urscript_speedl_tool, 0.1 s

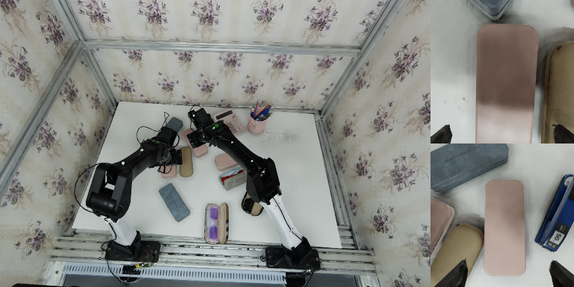R -64 878 597, -30 83 47, 85 0 53, 77. L -205 929 501, -6 94 33, 99 1 15, 92. Camera 995, 1 84 54, 100 -1 0

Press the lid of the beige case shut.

speedl(in_tool([-0.008, 0.005, 0.007, 0.03, 0.01, 0.02]), a=5) # right
rq_move(38) # right
speedl(in_tool([-0.007, -0.009, 0.015, -0.04, -0.01, 0.08]), a=5) # left
rq_move(10) # left
